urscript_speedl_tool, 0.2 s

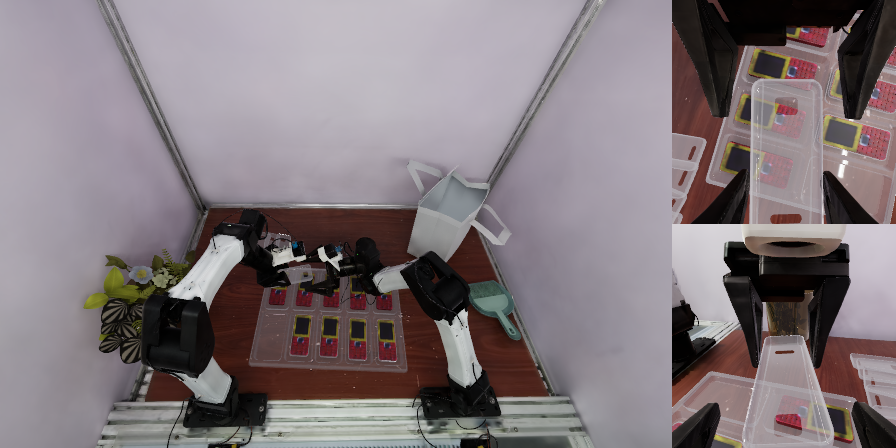R -63 751 446, -98 1 -21, -21 1 98, 94. L -125 739 433, 51 86 9, 21 -2 -98, 52. Camera 903, 2 76 65, 100 -3 0

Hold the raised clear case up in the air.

speedl(in_tool([-0.002, 0.001, 0.002, 0.03, 0.02, 0.01]), a=5) # right
rq_move(115) # right
speedl(in_tool([0.000, 0.000, 0.000, 0.00, 0.00, 0.00]), a=5) # left
rq_move(121) # left
